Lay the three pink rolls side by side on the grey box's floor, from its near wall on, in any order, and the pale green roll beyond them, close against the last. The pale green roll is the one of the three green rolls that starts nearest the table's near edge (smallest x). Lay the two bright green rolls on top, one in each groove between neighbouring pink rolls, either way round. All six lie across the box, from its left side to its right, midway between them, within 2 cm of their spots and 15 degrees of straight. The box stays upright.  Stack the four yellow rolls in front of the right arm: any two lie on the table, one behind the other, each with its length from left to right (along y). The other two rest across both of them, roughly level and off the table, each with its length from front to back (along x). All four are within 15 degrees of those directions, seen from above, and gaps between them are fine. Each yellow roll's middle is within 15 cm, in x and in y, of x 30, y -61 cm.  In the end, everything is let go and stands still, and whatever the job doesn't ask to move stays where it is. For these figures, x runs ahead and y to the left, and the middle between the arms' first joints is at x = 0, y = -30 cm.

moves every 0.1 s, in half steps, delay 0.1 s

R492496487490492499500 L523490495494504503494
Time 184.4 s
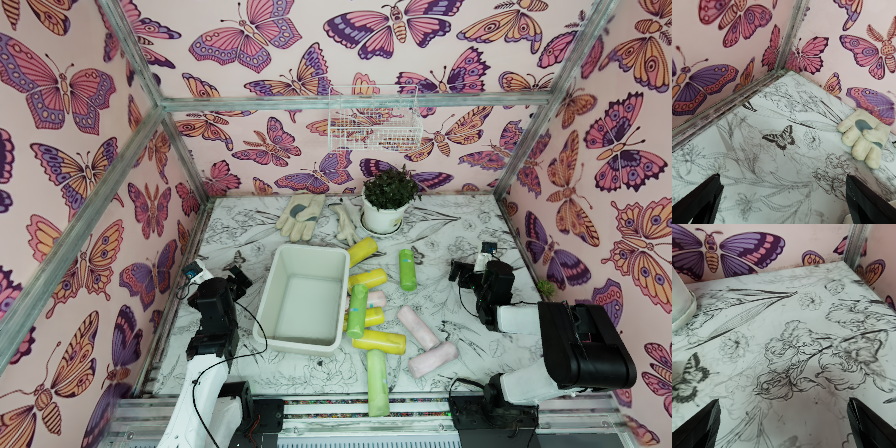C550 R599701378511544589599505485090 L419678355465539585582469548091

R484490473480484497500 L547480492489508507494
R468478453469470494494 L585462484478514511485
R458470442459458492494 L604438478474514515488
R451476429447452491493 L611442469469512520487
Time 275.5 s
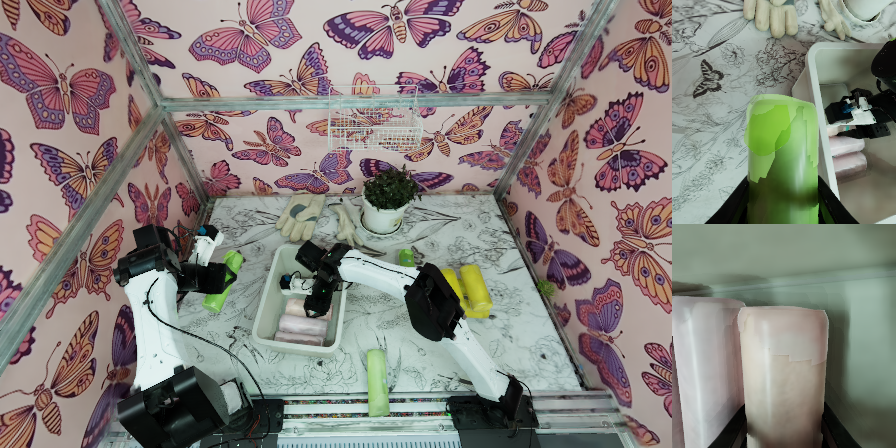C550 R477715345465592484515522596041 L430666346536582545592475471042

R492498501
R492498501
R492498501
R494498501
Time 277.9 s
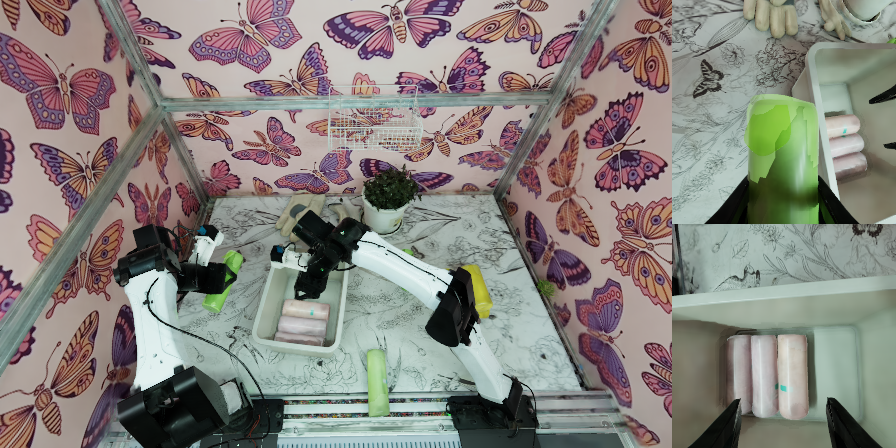C550 R473677346450586498518512598062 L430666346536582545592475471042

R589474426485566476508
R609506414486578472506
R610498422497586481500
R604486434507592491500
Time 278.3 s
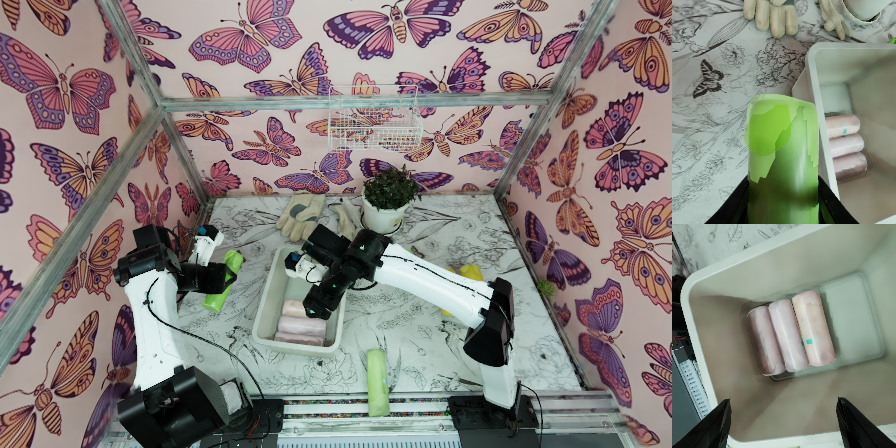C550 R486673330461592504544514589075 L430666346536582545592475471042

R597480441513594496500
R590496448514596498500
R589520454513598496500
R591548458513600494500
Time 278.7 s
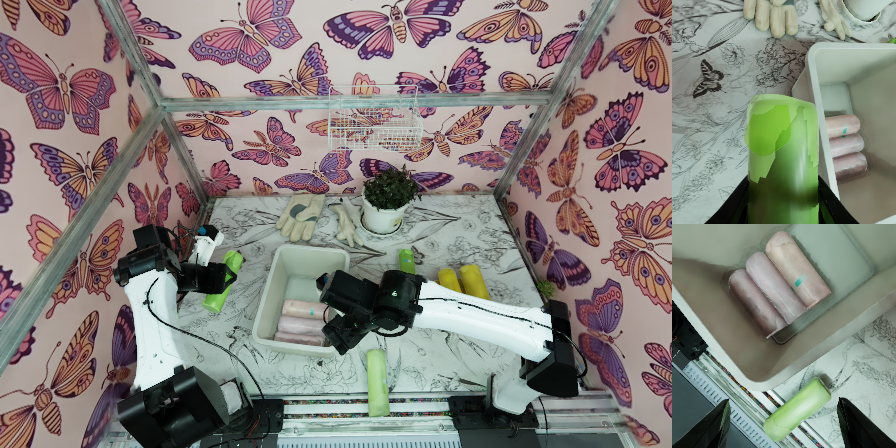C550 R501674315471594521574508567075 L430666346536582545592475471042

R588562464513602492500
R586570465515600494500
R583570467517600494500
R574554476517588496500
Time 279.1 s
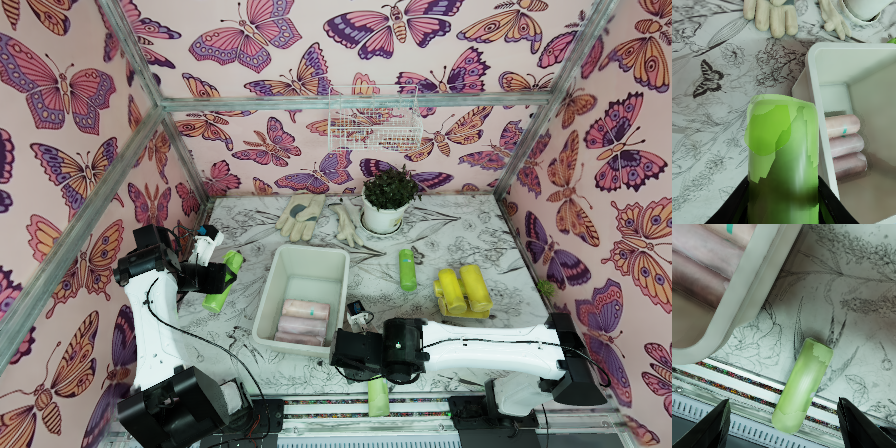C550 R513687303490594532595500531075 L430666346536582545592475471042

R560536486516574498500
R544518504514552498500
R534508515513534494500
R528500520511520491500
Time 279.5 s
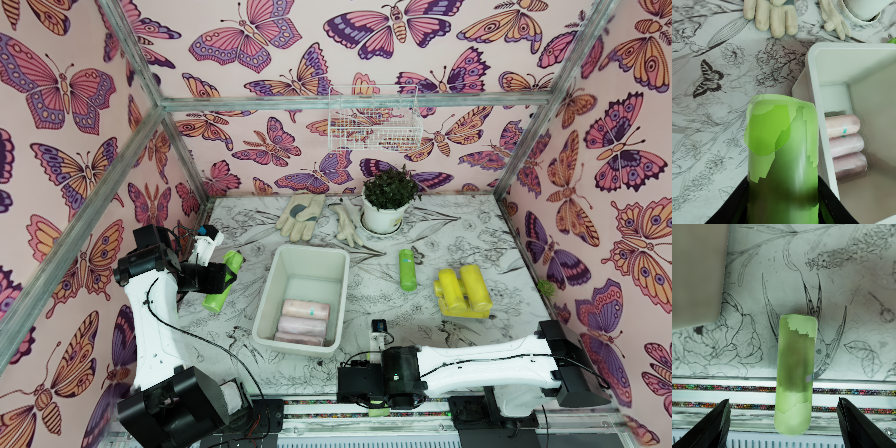C550 R519693298498593536600502501075 L430666346536582545592475471042

R524498519512512489500
R524498517510508487500
R524498517510506487500
R522496515508504489500
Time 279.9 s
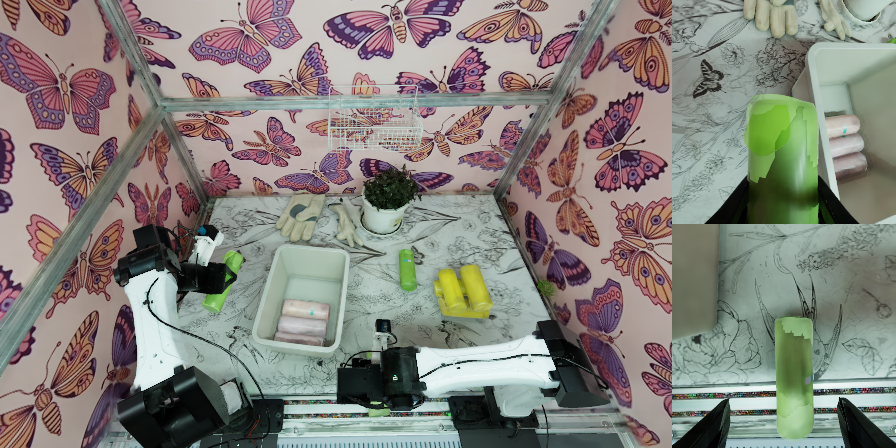C550 R520694299500592538600502495075 L430666346536582545592475471042

R514494512505502493500
R509494507
R502496502
R498496502
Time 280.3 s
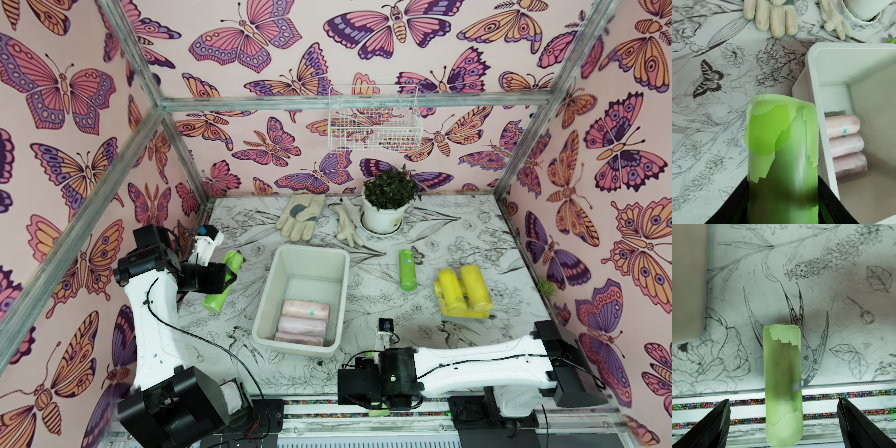C550 R522694300504591541600498494075 L430666346536582545592475471042

R496496499
R494496499
R496498499
hold
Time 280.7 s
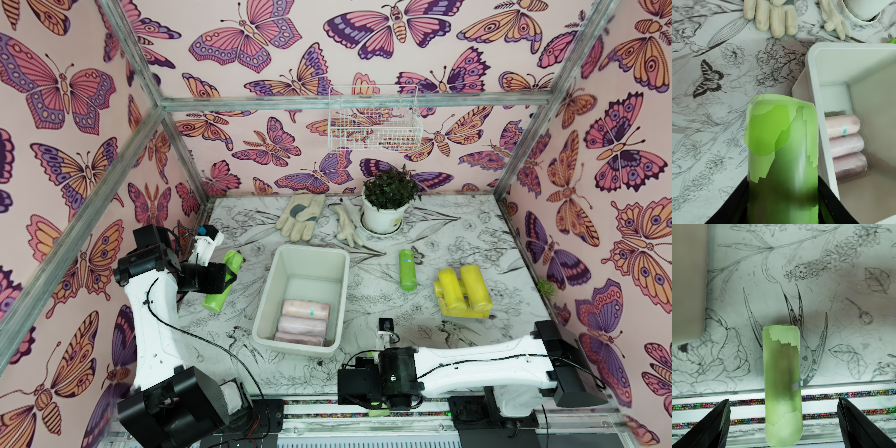C550 R522693300505591541600498494075 L430666346536582545592475471042

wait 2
R498522500
R498542498500496500500
R498572498
R501594496
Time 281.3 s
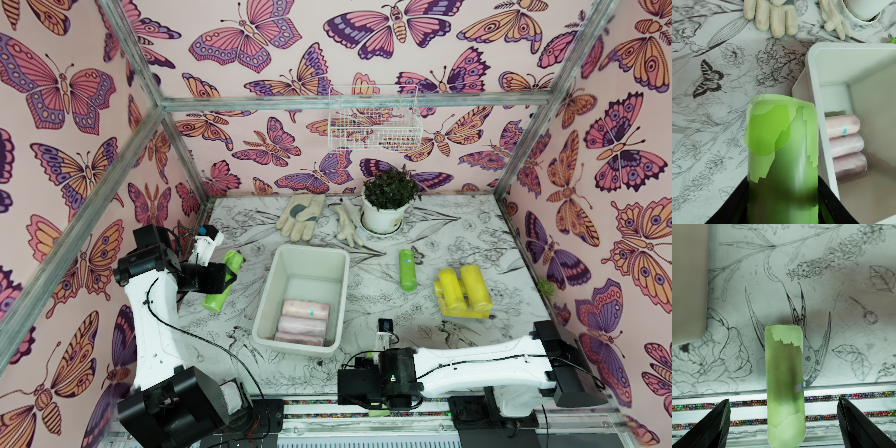C550 R522696300504591541600498494075 L430666346536582545592475471042

R494594497500494502500
R488586498499494504500
R484568500501496508500
R484560498501496508500
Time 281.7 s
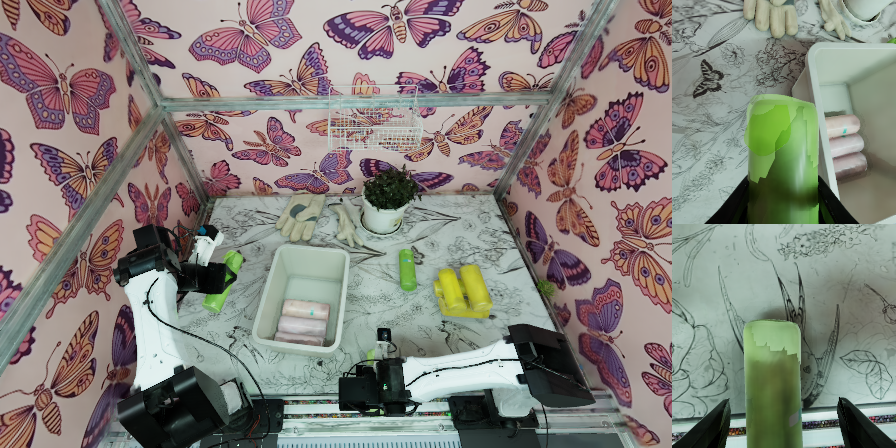C550 R524709300507591541600495495075 L430666346536582545592475471042

R488540498501498506500
R492524499
R494512499
R500508500
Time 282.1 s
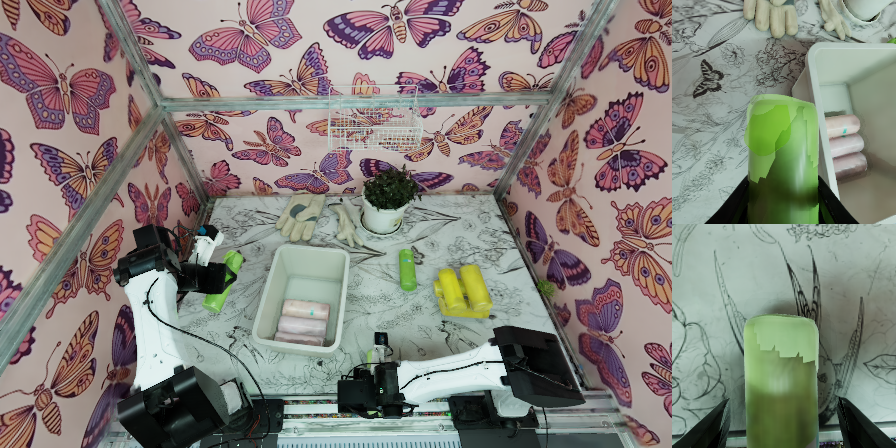C550 R522714300504591541600498496075 L430666346536582545592475471042

R502508500
R504508501
R506508501
R506506501
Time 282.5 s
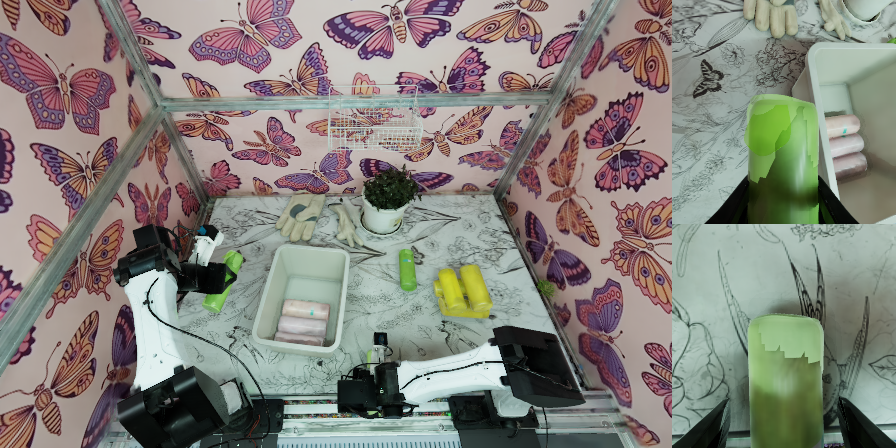C550 R522715300503591541600499496075 L430666346536582545592475471042

R504504501
hold
hold
R500500500500498498460
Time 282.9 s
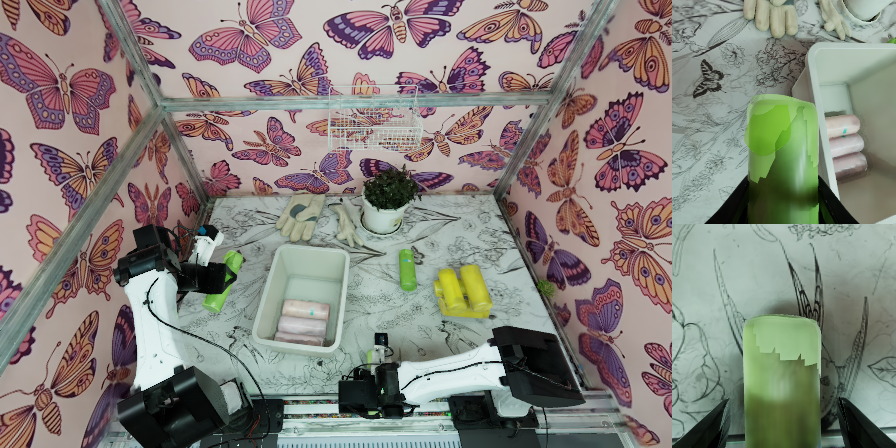C550 R522715300503591541600498496075 L430666346536582545592475471042

R500500500500498500460
R500500500498500500463
R500500500498500500479
R500500498500500500482
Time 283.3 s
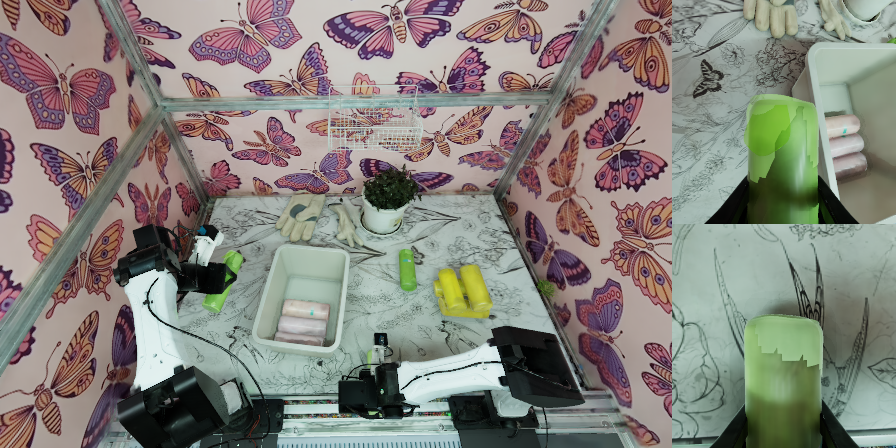C550 R522715300503591541600498497039 L430666346536582545592475471042

R501500496500500500482
R500500498498500500482
R500474500
R500448500
R496404501500492500490
R487364504501482504490
R484336512503462506490
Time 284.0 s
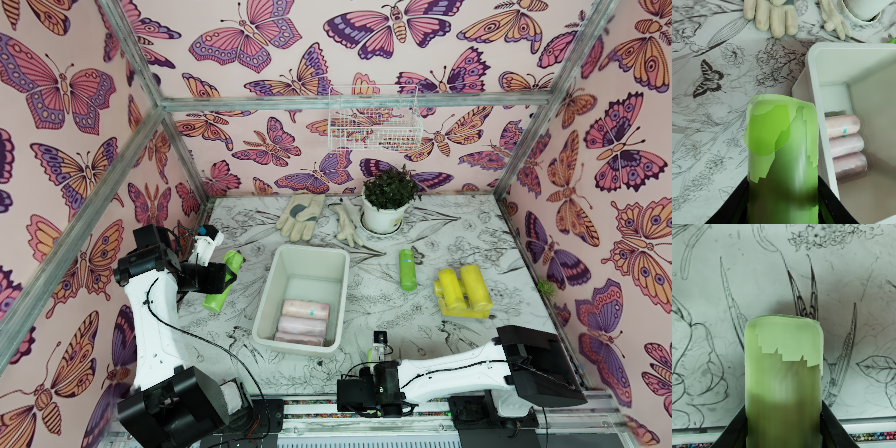C550 R522710300504591541600496498039 L430666346536582545592475471042

R489328519505446505490
R490334529508436499490
R487340537510428497490
R466368554510422497490
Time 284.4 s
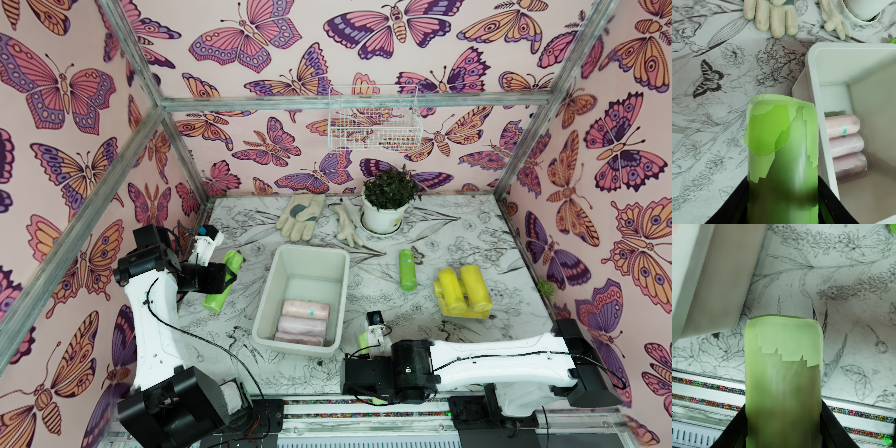C550 R518688302490590542598502518039 L430666346536582545592475471042

R450394566508418499490
R426434585506416503490
R402460593505412507490
R377482598504410513490
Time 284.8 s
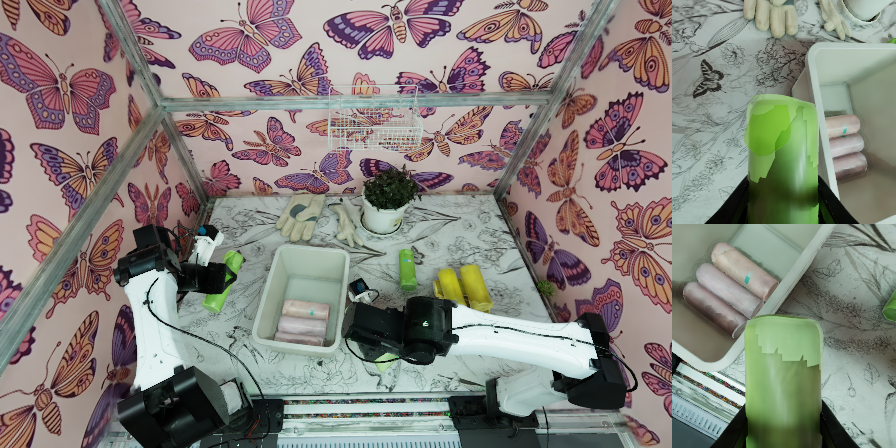C550 R512671316478589540585497552039 L430666346536582545592475471042

R363486600503408519490
R355476601505408525490
R352466603506410529490
R354462603508410531490
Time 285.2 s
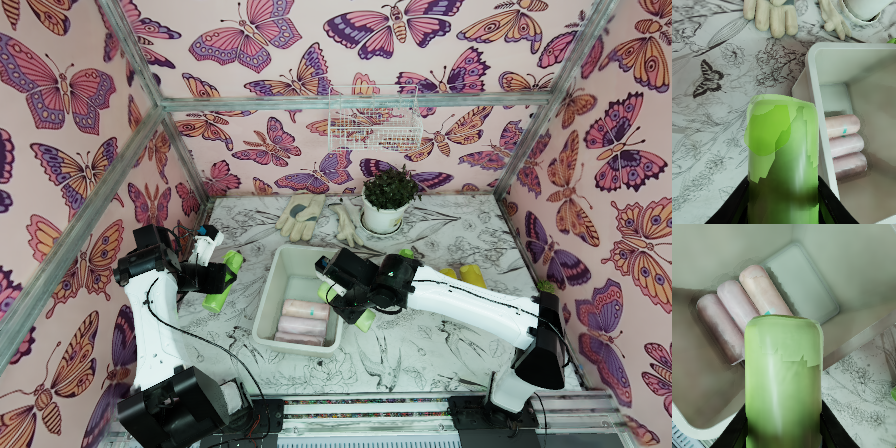C550 R500675333469591528565498576039 L430666346536582545592475471042

R361466600506410531490
R387496587501420522490
R413528571496432514490
R454568538490450503490
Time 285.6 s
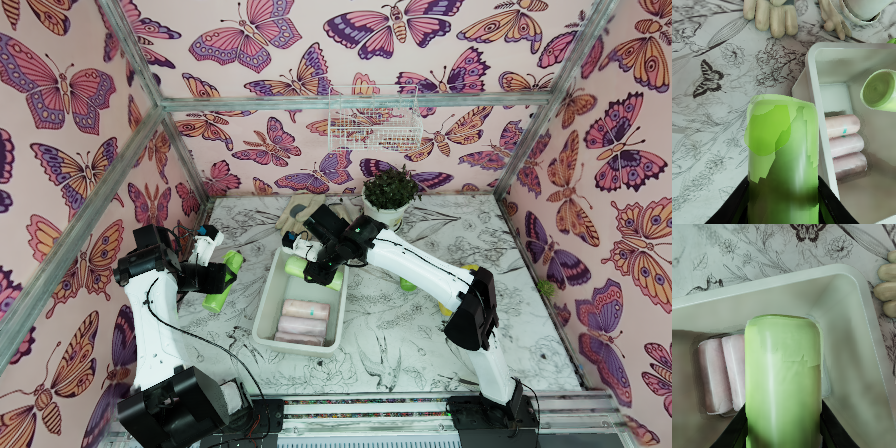C550 R477676356452586515530500595039 L430666346536582545592475471042

R479592517484466496490
R497602504481478493490
R492594511484486498490
R486586512488492502490
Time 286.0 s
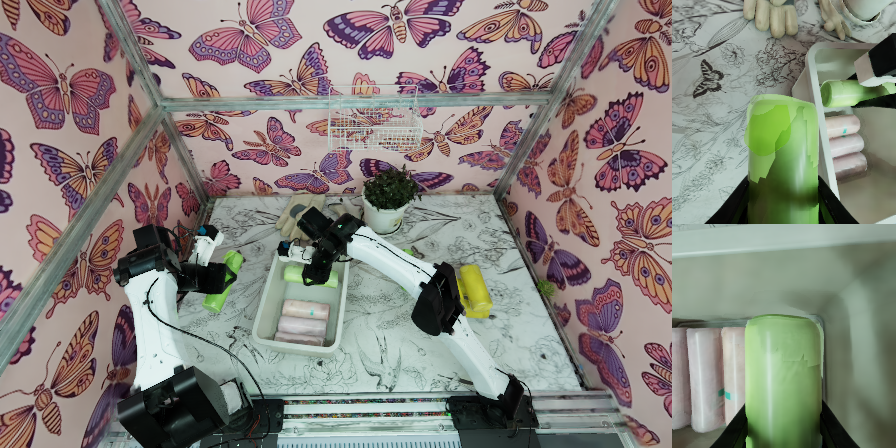C550 R476695361459591501516506599039 L430666346536582545592475471042

R482584512491494505490
R476574499493496509490
R474568486495496509490
R469542475496496512490
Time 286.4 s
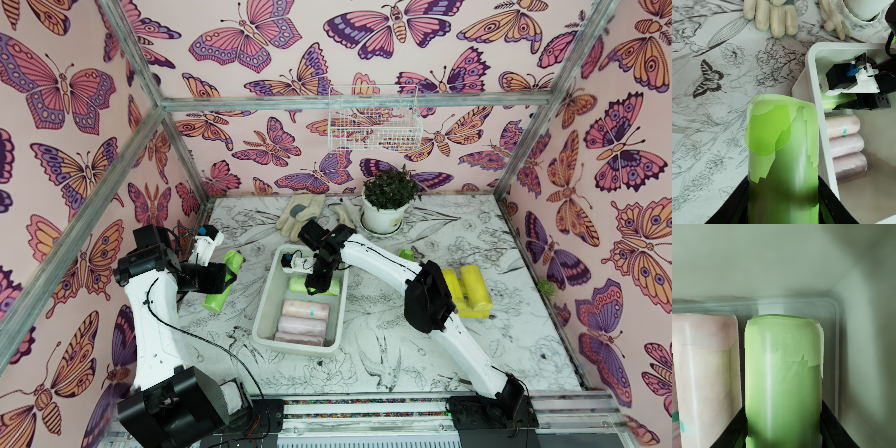C550 R478711361465594496515510598039 L430666346536582545592475471042

R466514471498498516490
R467496475500498514490
R467498477498498514490
R467498477496498512490
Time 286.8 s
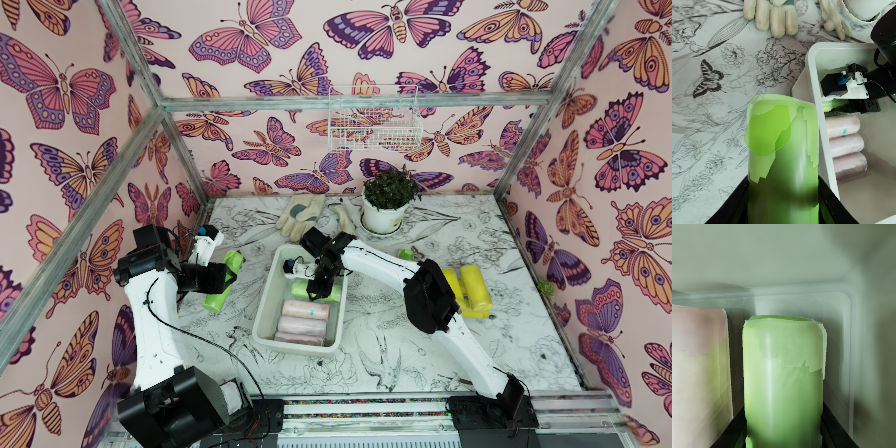C550 R478715360464593497515509598039 L430666346536582545592475471042

R471498478494496511490
R471498478494496511490
R471498478495496509490
R475498478495496509490
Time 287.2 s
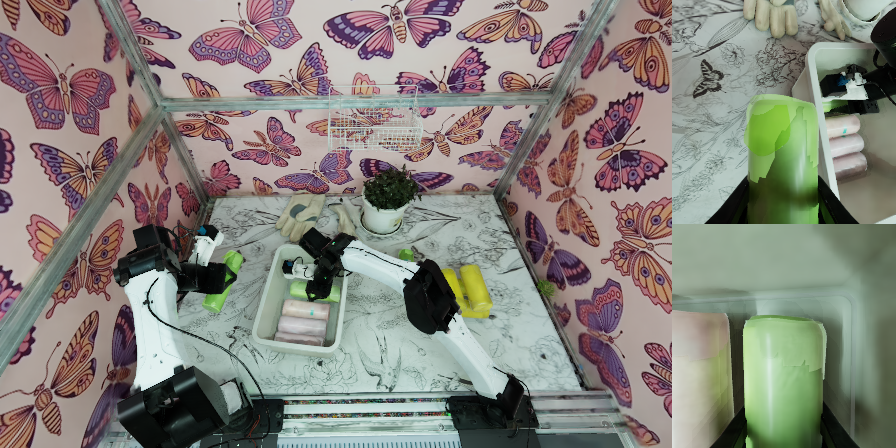C550 R477715360463593498515509598039 L430666346536582545592475471042

R477498479495496509490
R482498483493498507490
R490498486493498505490
R495498489495500503490
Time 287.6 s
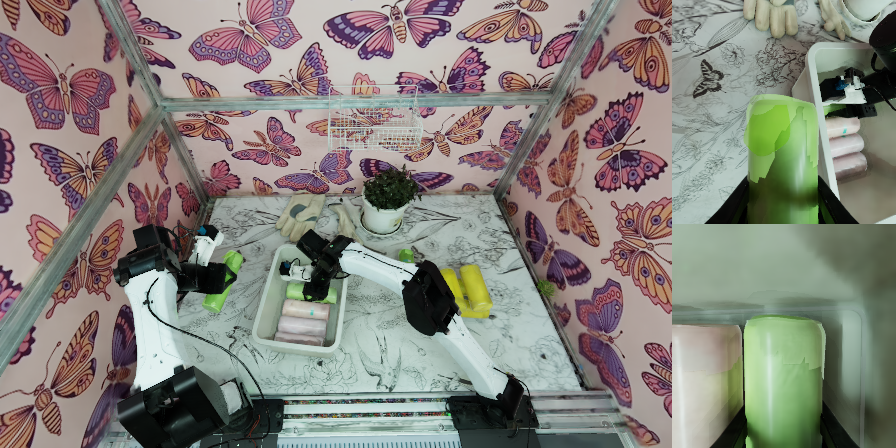C550 R474715358460592496514510599039 L430666346536582545592475471042

hold
R505500505
R505500505
R505500505
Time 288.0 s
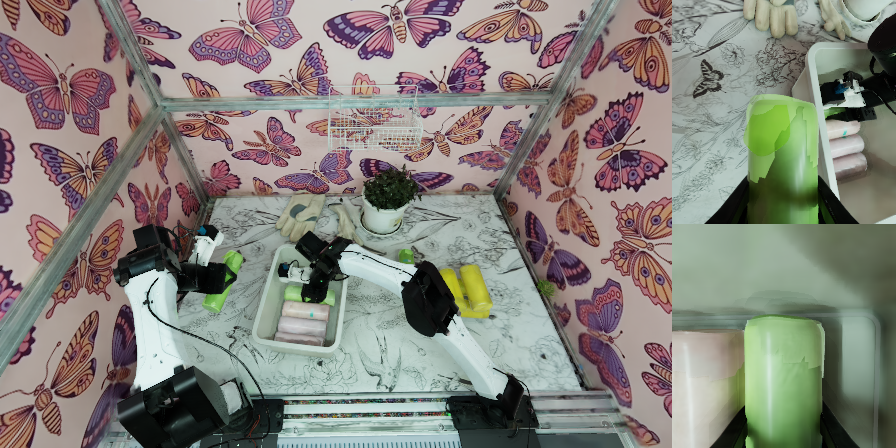C550 R473715357459591495513512598039 L430666346536582545592475471042

R507500505
R507500505
R505500505
R505500505
R505500505
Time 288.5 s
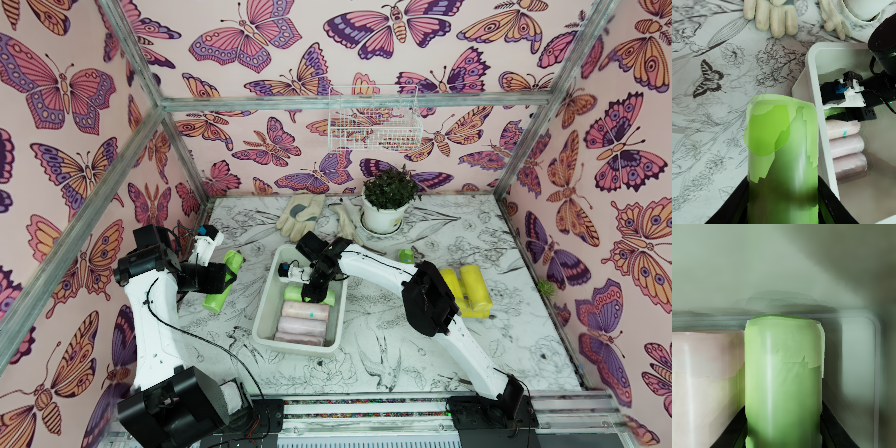C550 R473715357458591495513512598039 L430666346536582545592475471042

R505500505
R505502505500500498514
R505504507500500498513
R503504506500500498510
R501502504
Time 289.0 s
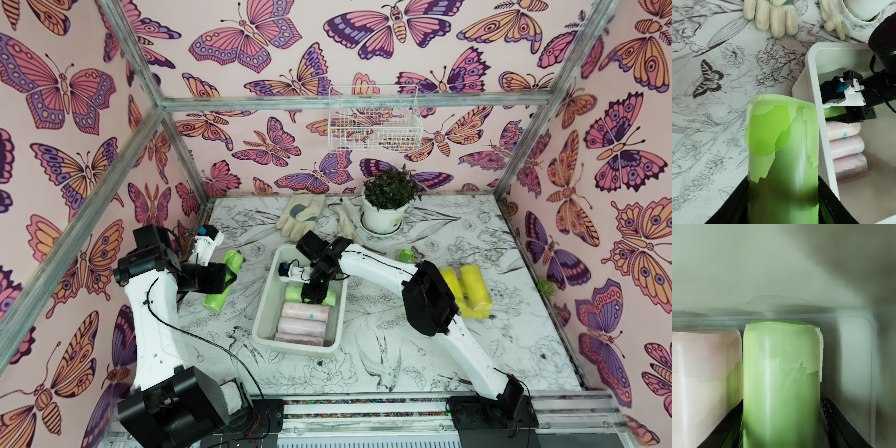C550 R473715357458591495514512598051 L430666346536582545592475471042

R500488498
R499472492
R498456488
R496438485
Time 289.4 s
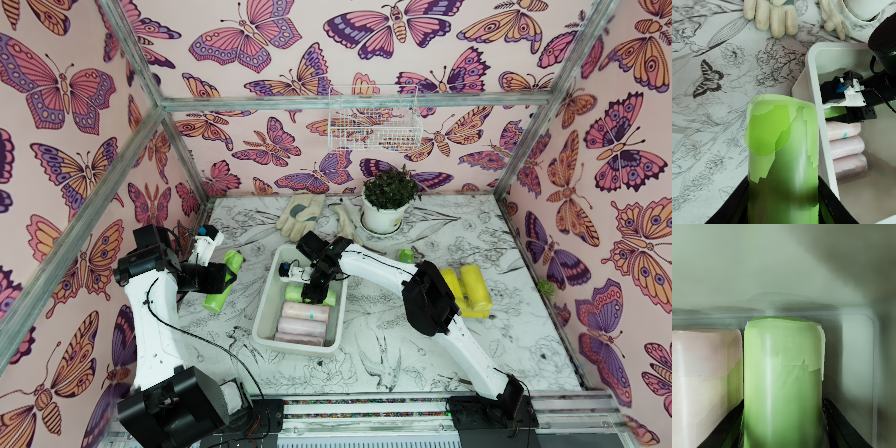C550 R474715357459591494514512598051 L430666346536582545592475471042

R491410493
R484386500
R479352503509500511500
R486350502510502514500
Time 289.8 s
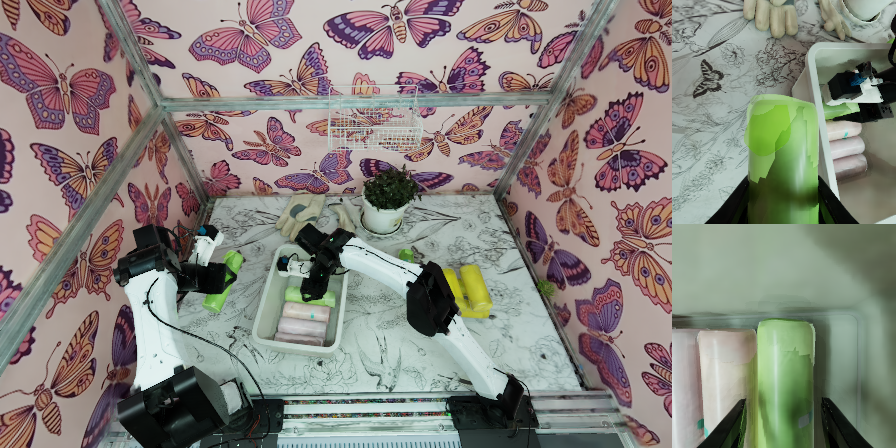C550 R473703357458591496514511598051 L430666346536582545592475471042

R499358492512504518500 L515500494500512502490
R506356489513508522500 L530502488501524504490
R535366499512522518518 L553504479501546506490
R554354516514538518518 L575504472501562508490
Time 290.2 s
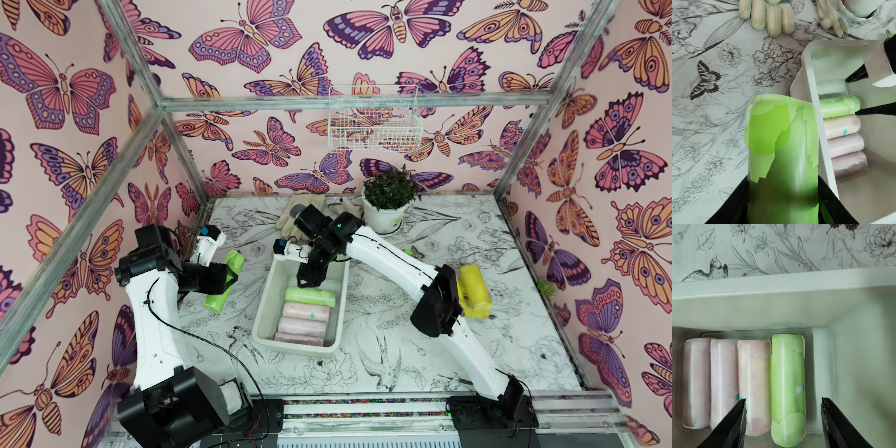C550 R472688358453588500516509598051 L431666346537582544592475469042

R592386535509556507518 L586504465501572508490
R618424555505570497508 L588504464501576508490
R639462572500580488505 L584502465501578508490
R647480575496584483500 L584500465503578508490
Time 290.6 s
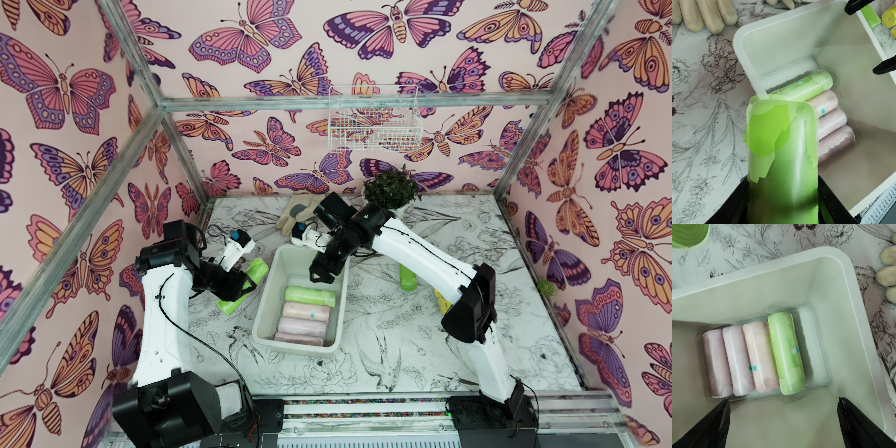C550 R487673358454588511539509592076 L445667342547584528575479437042

R650492567498584484500 L582500465505578509490
R651494559500584486500 L580502463505578509490
R652506555506584489500 L578504462505576509490
R645514561511586491500 L574504464505576511490
